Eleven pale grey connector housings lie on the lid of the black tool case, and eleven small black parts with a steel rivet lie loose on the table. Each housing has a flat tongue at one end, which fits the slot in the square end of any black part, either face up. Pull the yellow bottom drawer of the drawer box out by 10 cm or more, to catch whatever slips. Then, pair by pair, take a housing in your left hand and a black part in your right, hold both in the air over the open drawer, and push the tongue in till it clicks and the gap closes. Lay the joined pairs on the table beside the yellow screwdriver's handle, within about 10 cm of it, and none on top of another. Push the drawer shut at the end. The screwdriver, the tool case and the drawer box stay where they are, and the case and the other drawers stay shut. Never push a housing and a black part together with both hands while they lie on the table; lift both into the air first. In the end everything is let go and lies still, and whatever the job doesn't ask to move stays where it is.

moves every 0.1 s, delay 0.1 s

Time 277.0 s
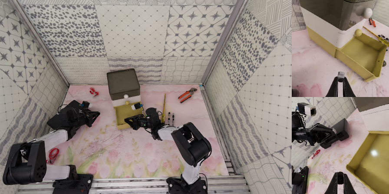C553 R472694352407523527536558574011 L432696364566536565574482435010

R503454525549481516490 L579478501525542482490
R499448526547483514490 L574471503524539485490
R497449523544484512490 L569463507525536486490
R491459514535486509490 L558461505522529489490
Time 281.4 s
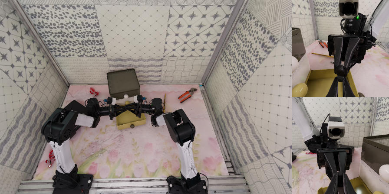C553 R471683367400493505505503600011 L472689366599502513513495401009

R502494498 L500493498
R502494499 L500493499
R501495499 L500494499
R501497499 L500496499
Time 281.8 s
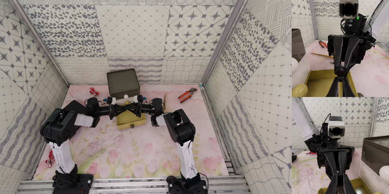C553 R471682366400492504504503600011 L472688366599502513513495401009

R501497500 L500497500
R501498500 L500497500
hold
hold
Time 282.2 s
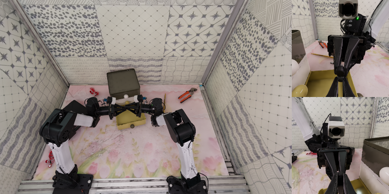C553 R471681366400492504504503600011 L472687366599502513513496401009

hold
hold
hold
L500500500500499499523
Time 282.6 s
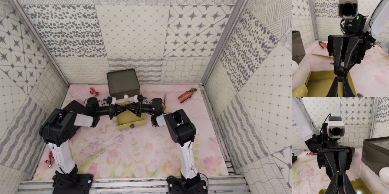C553 R471681366400492505504503600011 L472687366599502513513496401009

L500500500500499499523
L500501500500499500518
L499503500
L499505500
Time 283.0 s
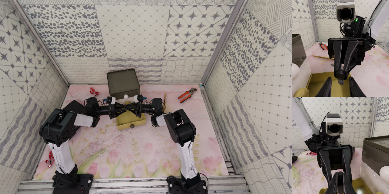C553 R471682366400492505504504600011 L472686366599501513513499401031

L500505500
R503497500501501500490 L495503499497499500500
R506496500500502500490 L490500498497498500500
R515493500497506500490 L478491500494491501500
R522490500494509499490 L469481503491485503500
R533496505481518496490 L467476514479474509500
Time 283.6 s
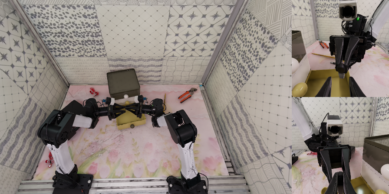C553 R473681365400493507506506600011 L469685365599502516516495401031

R540503509470525493490 L471480523467466514500
R544518508458532488490 L478481531463461520500
R545532507450536484490 L481481538463459525500
R544544503448536481490 L489489545466461529500
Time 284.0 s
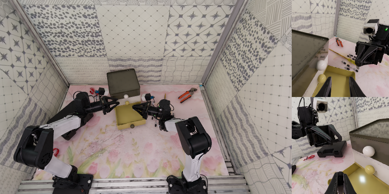C553 R485679365405505530530530590011 L462669371588517544547481414031

R545553499448536479490 L491502548467463533500
R544559495450534477490 L497523550469468535500
R544559491452533475490 L503541551470472537500
R540551492458530473490 L506546545476478533500
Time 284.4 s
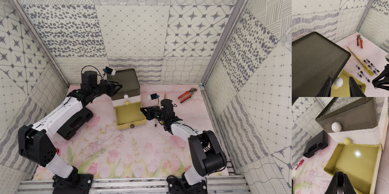C553 R497688364424540551565555553011 L466655389563546563575482437031

R537541493463528471490 L508538539483482529500
R530535495468524471490 L500528526488486522500
R526536496471522470490 L495520517492489517500
R522545498473519471490 L490519506493492512500
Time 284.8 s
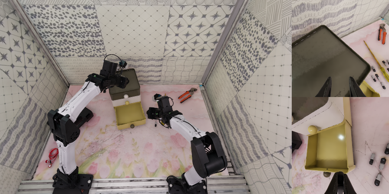C553 R506696365452573549587547515011 L473662403540566563587494451031

R520550496475516471490 L490517502494495508500
R518550495479513473490 L493516501495497505500
R516548494482511475490 L497513502496498503500
R514544494486508478490 L499511504497499502500
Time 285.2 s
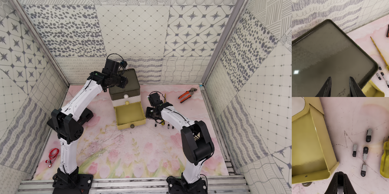C553 R510708366481591536597523493011 L470664402533571562589499455031

R512541495488506480490 L500510505
R509536497492504485490 L500510504
R506532498494503489490 L499507502
R504526499496502493490 L499502501
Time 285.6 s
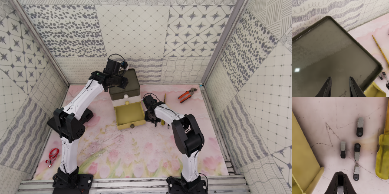C553 R513719364498596527599505486011 L470666403531573560589499455031

R502523500498501495490 L500498501
R500519500498500497490 L500497501
R499518500499500497490 L500497501
R499518498498500497490
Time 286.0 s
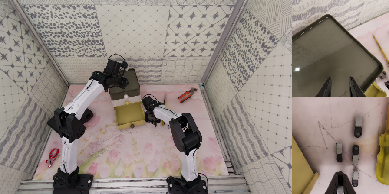C553 R514722365502597526599502485011 L470667403531574560589499455031

R500518497497499497490
R500516496497499497490
R500515496497499497490
R500515496497499497490
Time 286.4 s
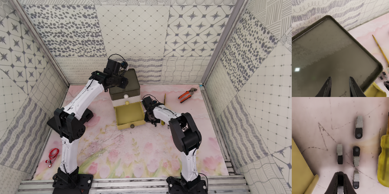C553 R514723365502596527599502484011 L470666403531573560589499455031

R500515496497499498490
R500513496497499498490
R500508497
R500503499
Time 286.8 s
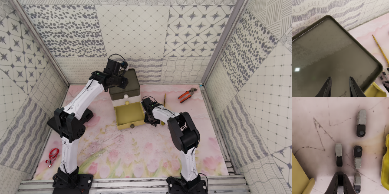C553 R514726364504597524599500485011 L470666403531573560589499455031

hold
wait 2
R500500500500500500514
R500500500500500500510
R500500500500500500508
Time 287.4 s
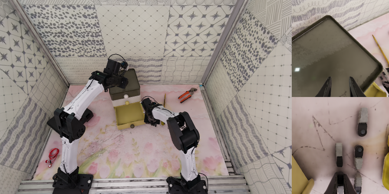C553 R514726364504597524599500485017 L470666403531573560589499455031

hold
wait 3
R500494500 L500503500
R501488500 L500506500
R499472498503503502500 L501511500
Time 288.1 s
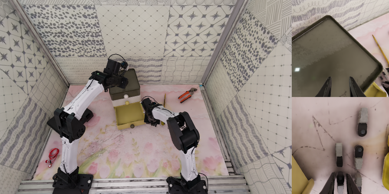C553 R514726364504597524599500485021 L471666403531573560589499455031

R497455498506505504500 L500516500
R486437494515511512500 L500515499
R477423490524516519500 L500509500
R459431483532519534479 L500502500504500498500
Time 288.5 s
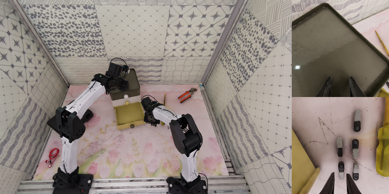C553 R513718361501596529598504481021 L471674403530575558589499455031

R444444482537521545479 L499503499503500499500
R442471481534522553494 L499505497
R442486485530522558500 L499507497
R459504498520523552500 L498508496
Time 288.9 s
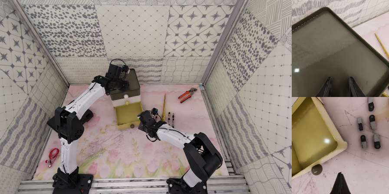C553 R500711347478581555587542473000 L471674405532572561589499455031

R472512509513524545500 L497508495
R480502522510521536500 L497508494
R485496523509517528500 L497508493
R486482520509510521500 L496508493497500502500
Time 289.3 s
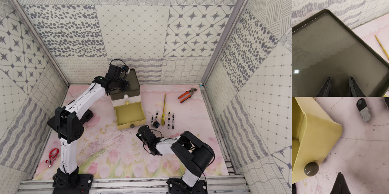C553 R495723344467568566563568461000 L472674405532571562589499455031

R488477517508506516500 L496508493497500502500
R492481511506504510500 L496508493497500502500
R496486507504503507500 L496508493497500502500
R497489506503502505500 L497508493496500502500
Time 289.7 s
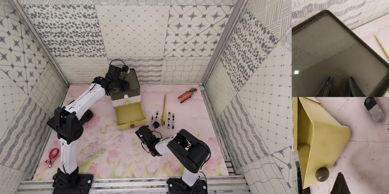C553 R492721347464561571552576461000 L472674405532570563589499455031

R497490505503501504500 L497508493496500502500
R498492504503501503500 L497508494496500502500
R499494503502501502500 L497508494496500502500
R499496502 L497507495497500502500
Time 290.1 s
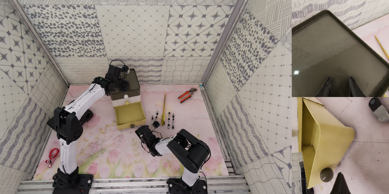C553 R492719348463558572549579462000 L471674405532570563589499455031

R500498501 L497507496497500502500
R500498500 L498507497
R500498500 L499506497
L499506497
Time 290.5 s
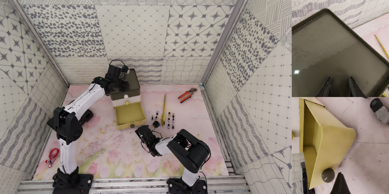C553 R492719349463557573548579462000 L471674404532571563589499455031

L498506498
L498506498
L498506498
L499506498
R499499502 L494530489490500505500
R498499505 L489554479481500509500
R497500511 L489554479482500509500
R495499518 L490552479482500509500
R491501528 L490553479482500509500
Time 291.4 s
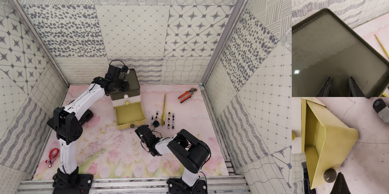C553 R491717350462556574547580463000 L471674404532571563589499455031

R491506533 L491552479482500509500
R490512537497497497500 L491552479482500509500
R489513538497496497500 L490553479482500509500
R489512540497496497500 L490553480482500509500
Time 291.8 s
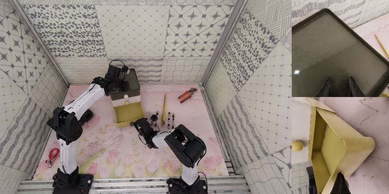C553 R488715361463554575545582464000 L471674404532571563589499455031

R489512540497496497500 L490552480482500509500
R489513540497497496500 L491552479482500509500
R488513540497497497500 L490552479482500509500
R489514537497497497500 L490552479482500509500
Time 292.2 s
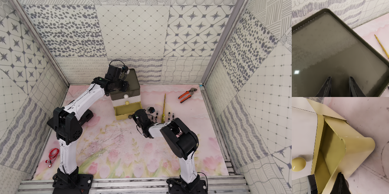C553 R484715375463554576545582464000 L471674404532571563589499455031

R490514535496496497500 L490553480482500509500
R492515529496496497500 L491553479481500509500
R493515524496496497500 L491553479481500509500
R496517515496497497500 L490552479482500509500
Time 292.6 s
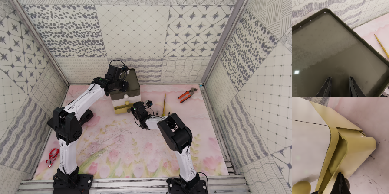C553 R481714387462554576545582464000 L471674404532571563589499455031

R497517510496497497500 L490552479482500509500
R499513508498498498500 L490553479481500509500
R500508510500499499500 L490553479482500509500
R501508508 L491552479482500509500
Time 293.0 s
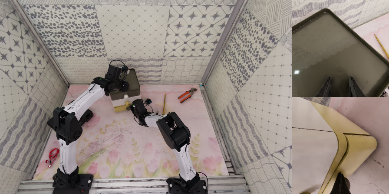C553 R479714390462554575545581464000 L471674404532571563589499455031

R501509507 L491553479481500509500
R501510506 L490552480481500509500
R500510506 L490552480481500509500
R500510506 L490552479482500509500
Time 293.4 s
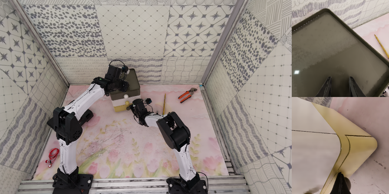C553 R480714391462554575545582464000 L471674404532571563589499455031

R500510504 L491552480482500509500
R501508504 L491552480482500509500
R501505504 L491552480482500509500
R501502503 L491552480482500509500
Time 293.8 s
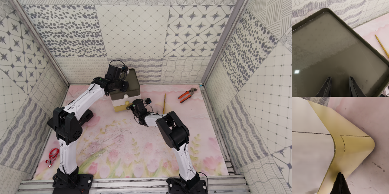C553 R479716391462555574547581464000 L471674404532571563589499455031

R501500503 L491552480482500509500
R500499503 L491552480482500509500
R500499503 L491552480482500509500
R502499498 L491552480482500509500
R503499494 L491552480482500509500
R506496481500500500500 L495529490490500505500
R509493468 L500504499498500501500
R512481456499499499500 L500497498
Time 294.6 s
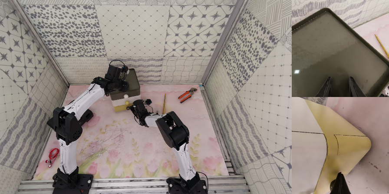C553 R481719389462556574547580463000 L471674404532571563590499455031

R510460456 L499489498
R503447463503500502530 L497473496
R501451468502500502530 L498458497
R503470474499501500520 L500451499505500497500
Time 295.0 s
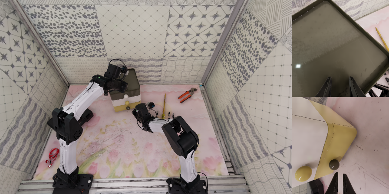C553 R484709379461555574548580465020 L468673400529577556589499455031

R506488477496501499500 L499451498508500496500
R506499481495501498500 L500463500508500496500
R504502483496501498500 L501465502509500495500
R503498486497501499500 L503461507512500493500
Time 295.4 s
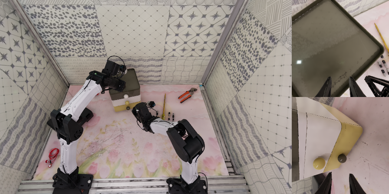C553 R485704376462555574548580465030 L466669395526581552589500455031

R502496487 L505459510513499493500
R501495487 L506460512514500492500
R501494488 L507462514514500492500
R500494490 L508462515514499492500
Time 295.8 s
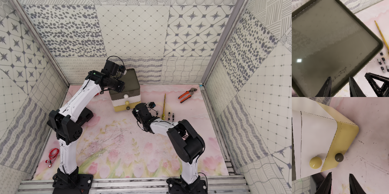C553 R485705375462557573549579463030 L465668394526582551589500455031

R501496495 L509462515514500492500
R501501498 L508463516514500492500
R501503499 L508467516513500493500
R501503499 L507474514511500494500
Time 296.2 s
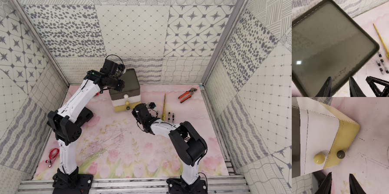C553 R485703373462557573548579463030 L466664394528579554589499455031

L506484511508500496500
L504493508504500498500
L502499504
L501502502
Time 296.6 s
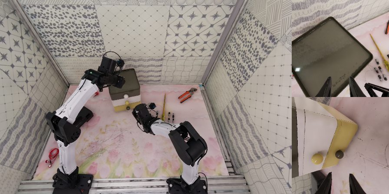C553 R486703373463558573548579462030 L467657397531573561590499455031

L501506501
L500507500
L500507500
L500507500
L500507500
L500507500
L500507500
L500507500
L500506500
L500506500
L500506500
L500506500
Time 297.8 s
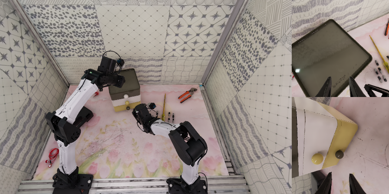C553 R486703373463558573548579462030 L467657398531572562590499455031

L500505500
L500504499
L500502499
hold
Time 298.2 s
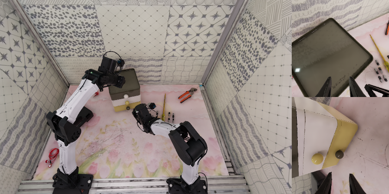C553 R486703373463558573548579462030 L467658398531573561590499455031

hold
hold
hold
hold
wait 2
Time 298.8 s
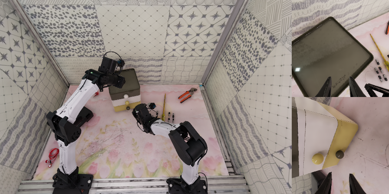C553 R486703373463557573548579462030 L467658398531573561590499455031

hold
hold
hold
hold
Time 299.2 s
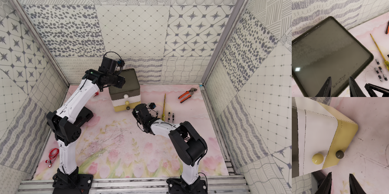C553 R486703373463557573548579462030 L467659397531573561590499455031

hold
hold
hold
hold
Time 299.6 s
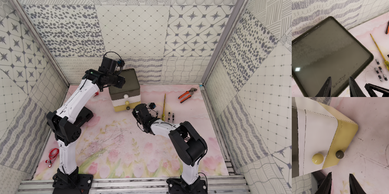C553 R486703373463557573548579462030 L467659397531573561590499455031

done
